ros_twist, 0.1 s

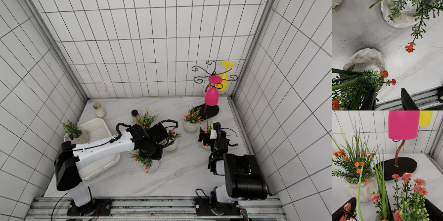R 360 -312 116, 98 5 -19, 4 -100 -5, 93. L 200 -14 126, 12 -15 -98, -18 -98 13, 33. Camera -133 -94 862, 65 3 -76, 0 -100 -4

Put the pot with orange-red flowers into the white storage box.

right_twist: {linear: {x: 0.000, y: 0.000, z: 0.000}, angular: {x: 0.00, y: 0.00, z: 0.00}}
right_gripper: {position: 0.093}
left_twist: {linear: {x: 0.004, y: 0.003, z: 0.004}, angular: {x: -0.01, y: -0.02, z: 0.01}}
left_gripper: {position: 0.033}
